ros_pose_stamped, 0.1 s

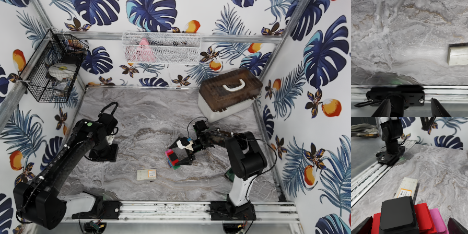R 225 -37 113, -34 91 -25, 94 34 -1, 85. L 178 248 171, -5 2 -100, 0 -100 -2, 49. Camera -123 -25 946, 57 -2 -82, 1 -100 2
right_pose: {position: {x: 0.2251, y: -0.0365, z: 0.1132}, orientation: {x: -0.456, y: -0.646, z: -0.347, w: 0.505}}
right_gripper: {position: 0.0853}
left_pose: {position: {x: 0.1779, y: 0.2482, z: 0.1706}, orientation: {x: -1.000, y: 0.001, z: 0.023, w: 0.011}}
left_gripper: {position: 0.0492}

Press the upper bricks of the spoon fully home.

right_pose: {position: {x: 0.2283, y: -0.0351, z: 0.1127}, orientation: {x: -0.456, y: -0.647, z: -0.347, w: 0.503}}
right_gripper: {position: 0.0857}
left_pose: {position: {x: 0.1777, y: 0.2482, z: 0.1705}, orientation: {x: -1.000, y: 0.001, z: 0.023, w: 0.011}}
left_gripper: {position: 0.0497}
